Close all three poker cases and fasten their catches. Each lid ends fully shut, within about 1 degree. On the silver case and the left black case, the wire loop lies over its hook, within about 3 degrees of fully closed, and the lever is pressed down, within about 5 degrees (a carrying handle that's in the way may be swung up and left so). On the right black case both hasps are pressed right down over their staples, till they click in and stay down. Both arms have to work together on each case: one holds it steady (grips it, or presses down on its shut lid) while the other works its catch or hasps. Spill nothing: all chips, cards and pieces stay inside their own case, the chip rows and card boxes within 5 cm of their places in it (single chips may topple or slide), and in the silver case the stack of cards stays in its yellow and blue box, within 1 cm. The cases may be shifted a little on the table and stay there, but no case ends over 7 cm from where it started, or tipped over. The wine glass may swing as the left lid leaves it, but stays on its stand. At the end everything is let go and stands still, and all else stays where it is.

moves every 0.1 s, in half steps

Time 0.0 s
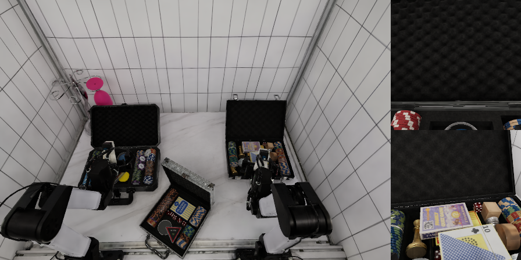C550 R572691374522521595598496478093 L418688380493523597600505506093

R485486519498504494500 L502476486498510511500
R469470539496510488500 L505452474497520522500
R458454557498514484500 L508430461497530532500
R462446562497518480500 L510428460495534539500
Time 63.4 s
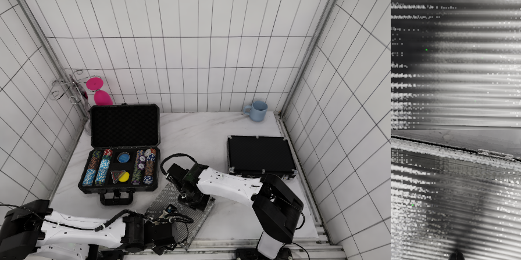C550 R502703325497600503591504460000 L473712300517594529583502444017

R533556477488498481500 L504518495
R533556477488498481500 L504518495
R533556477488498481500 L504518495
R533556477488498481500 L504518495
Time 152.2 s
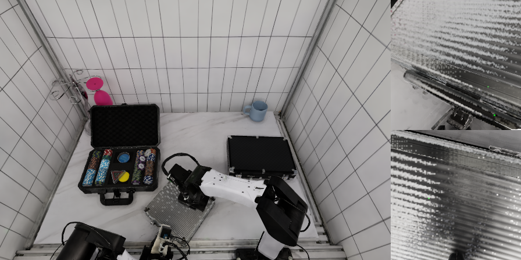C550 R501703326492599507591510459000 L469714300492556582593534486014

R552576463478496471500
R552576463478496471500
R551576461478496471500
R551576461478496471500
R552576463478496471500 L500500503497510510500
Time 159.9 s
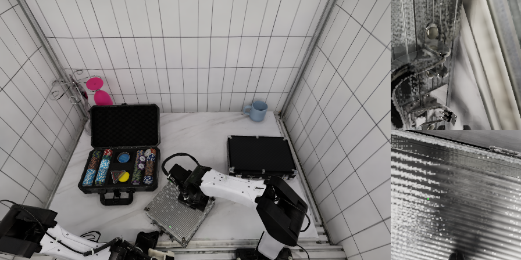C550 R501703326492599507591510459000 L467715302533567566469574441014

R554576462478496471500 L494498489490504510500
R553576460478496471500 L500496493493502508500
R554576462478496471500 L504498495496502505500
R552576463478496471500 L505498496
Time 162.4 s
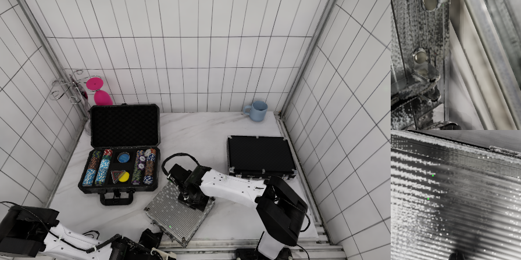C550 R501703326492599507591510459000 L471717303537569562462572442000

R552576463478496471500 L509506516
R554576462478496471500 L508504514
R554576462478496471500 L507500512
R553576460478496471500 L504500509
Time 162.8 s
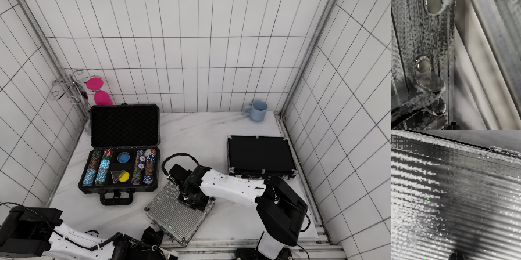C550 R501703326492599507591510459000 L472717304537569562461572443000

R553576460478496471500 L502500506
R554576462478496471500 L501498504
R552576463478496471500 L501498504
R553576460478496471500 L494496495501494494500
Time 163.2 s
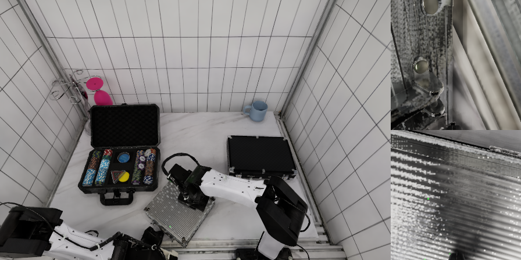C550 R501703326492599507591510459000 L472718304538569562460572443000

R553576460478496471500 L488494487502492496500
R554576462478496471500 L486492485502490496500
R554576462478496471500 L482490486503488498500
R554576462478496471500 L483486491503486498500
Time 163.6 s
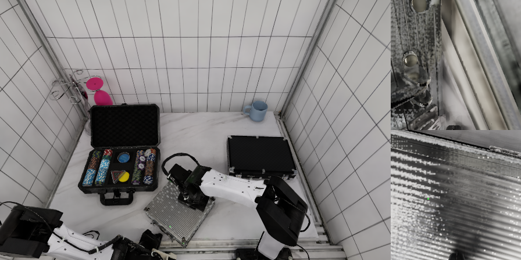C550 R501703326492599507591510459000 L471718302537569562462572442000

R553576460478496471500 L486484491503486498500
R554576462478496471500 L484482492503486498500
R554576462478496471500 L482484493504486499500
R553576460478496471500 L481484492504486499500
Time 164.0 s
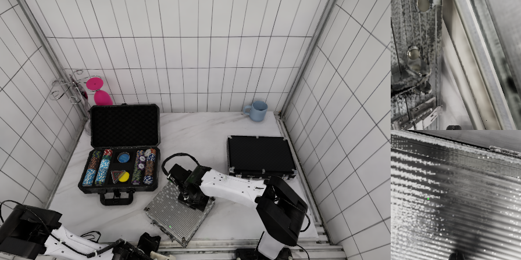C550 R501703326492599507591510459000 L469716299535569563465572440000

R553576460478496471500 L485486496504488499500
R554576462478496471500 L486490501506490501500
R554576462478496471500 L488492507506492501500
R554576462478496471500 L491492504506496501500
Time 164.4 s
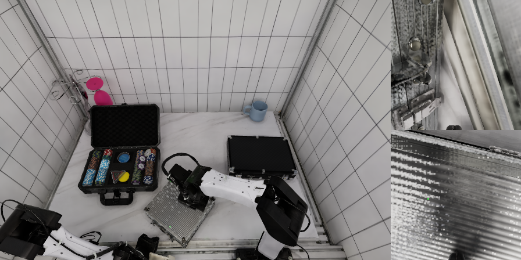C550 R501703326492599507591510459000 L468716299532569564468572439000

R553576460478496471500 L495492504506496501500
R554576462478496471500 L495492504506498501500
R554576462478496471500 L498492504
R554576462478496471500 L498494504
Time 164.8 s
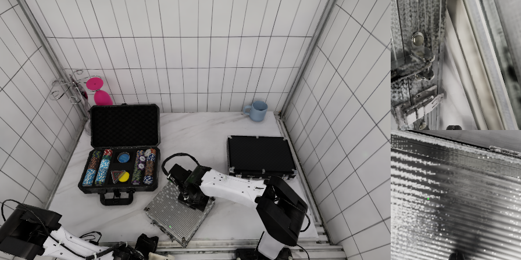C550 R501703326492599507591510459000 L467715299531568566468573440000

R553576460478496471500 L500496500
R553576460478496471500
R554576462478496471500
R554576462478496471500
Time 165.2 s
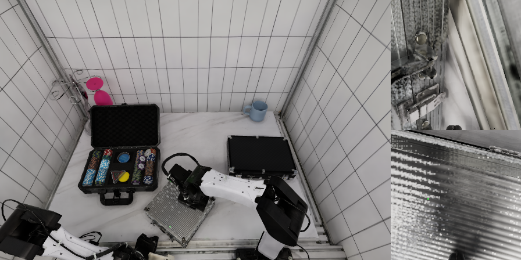C550 R501703326492599507591510459000 L467715299531568567468574440000

R554576462478496471500
R543550470478500471500 L494480502492488493500
R533524480478502471500 L490458503483476488500
R526494488479506473500 L485442506477466483500
R521466494482508476500 L476440508471462482500
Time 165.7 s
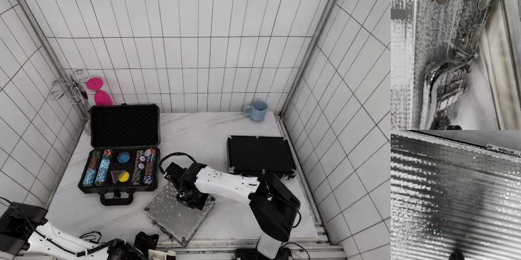C550 R500702326498600503591503459000 L469706299532568566482572433000

R519440505491506492500 L458454524472458486500
R521426514497504502500 L451460535474458489500
R526438528506498508500 L449462549479456489500
R523440543516492515500 L451462558482456486500
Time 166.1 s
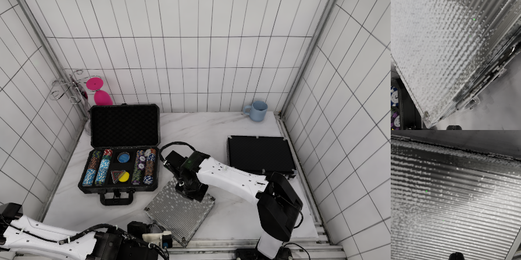C550 R500691330493600505589508455000 L463697307524571566507566426000

R509452558527484519500 L452464562486458485500
R498464574531482521500 L453468561488462484500
R496482564526482515500 L469478541489476488500
R492490572529482515500 L469478539489478488500
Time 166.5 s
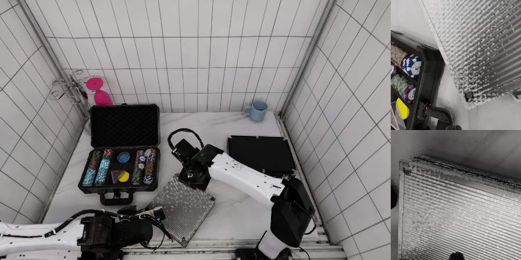C550 R499683340480597517589525462000 L455691317514572568531562428000

R491490577533480517500 L466474541490478487500
R494492565528484514500 L473478533492482489500
R489486571533484517500 L469476531492480486500
R481482577536480521500 L464476532491478484500
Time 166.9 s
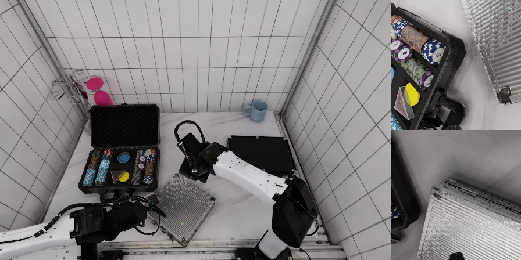C550 R498682348472592527588536469000 L450688323509572569543559432000

R486488564529482518500 L471480527492482486500
R484482575533482520500 L467476525492480483500
R479478579535480523500 L462476526493478480500
R481484565530482520500 L469480521492482483500
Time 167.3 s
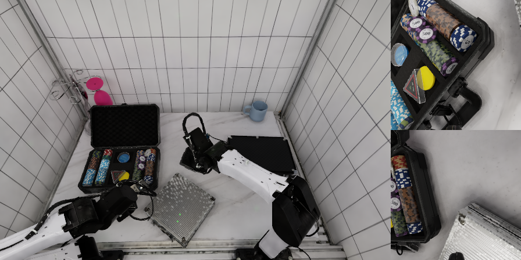C550 R495678360459583539584550481000 L440683330501573568562553442000

R480484573534482522500 L466478521494482482500
R475486579537480522500 L465476519494480479500
R478494567532482519500 L469480516494484482500
R478502577533484520500 L468480514495482481500
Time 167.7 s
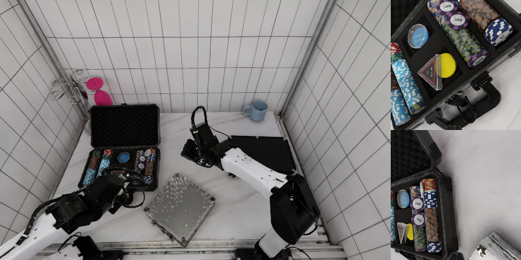C550 R493675370449571548579561493000 L432680333496573568574548453000

R475510582536482521500 L464480512494482479500
R477512573531484517500 L468482511495484481500
R478512580535482519500 L466480508497482480500
R473506583538480524500 L466480505496482478500
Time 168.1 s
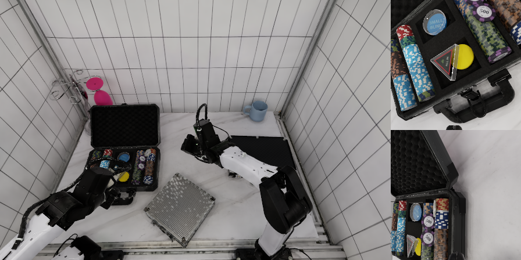C550 R490676381440560553572569505000 L423677335491575565584541464000

R477506573536482521500 L471482505497484480500
R478510577537484522500 L467480503499482478500
R474504578540482523500 L467480500497482477500
R478500570539484521500 L470482500500484480500
